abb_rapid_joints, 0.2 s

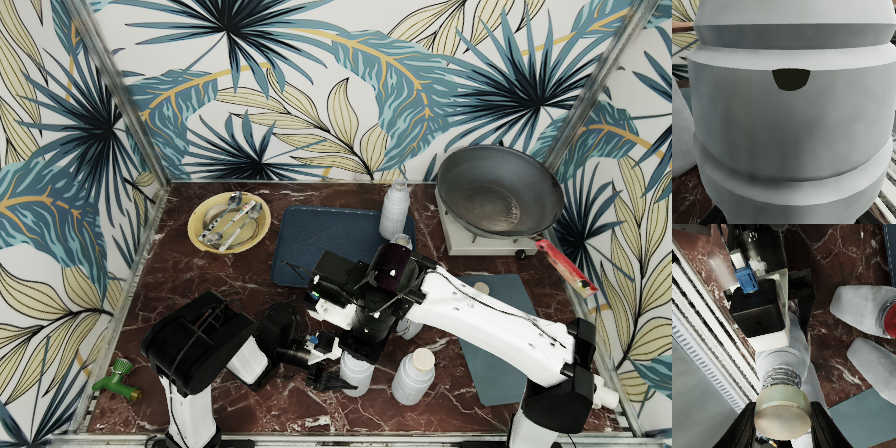R joints 65 104 111 -92 1 1, 150 0 224, 3 8 -100, 90 -44 -1, 38. L joints -36 107 20 66 68 21, 150 7 80, -25 -96 -12, -97 25 0, 59. Camera -97 51 884, 61 -1 -79, 0 -100 1
T_ROB_R: MoveAbsJ [64.7,103.8,111.4,-92.4,0.7,0.7], vmax, fine, tool0;
T_ROB_R: g_MoveTo 37.9;
T_ROB_L: MoveAbsJ [-35.6,106.5,19.6,66.1,68.4,20.7], vmax, fine, tool0;
T_ROB_L: g_MoveTo 58.8;

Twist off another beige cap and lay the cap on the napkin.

T_ROB_R: MoveAbsJ [64.7,103.1,111.8,-91.9,0.6,0.7], vmax, fine, tool0;
T_ROB_R: g_MoveTo 0.0;
T_ROB_L: g_MoveTo 18.4;
